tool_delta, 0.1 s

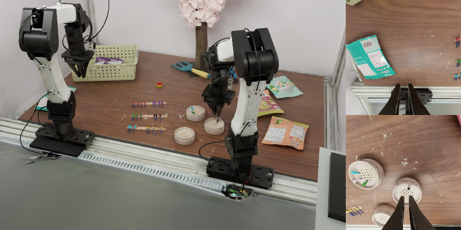R 154 763 1153, 1 99 15, 89 6 -45, 11. L -348 686 1300, 1 100 4, 95 0 -32, 15. Camera 828, 0 56 83, 100 0 0

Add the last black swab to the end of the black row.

R507499504500502500499 L500500500500500500501
